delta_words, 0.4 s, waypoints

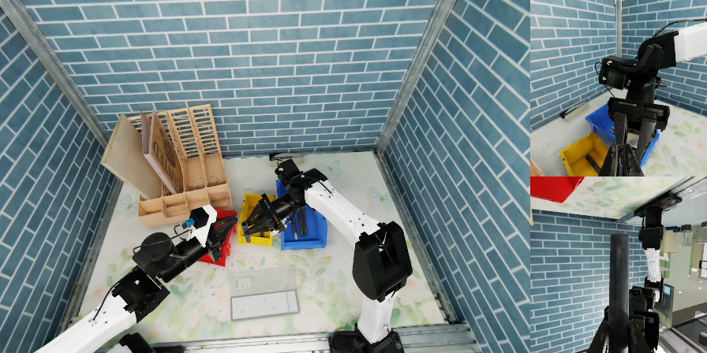R -59 651 331, -86 30 -41, 43 0 -90, 14. L -92 577 315, 75 4 66, 66 0 -75, 4. Camera 888, -2 79 62, 100 2 0

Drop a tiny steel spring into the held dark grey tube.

R right 5 up 21 near 9 tipnear 1 tipleft 3 close 14 L left 3 up 10 tipaway 2 ccw 1 tipright 2 close 3
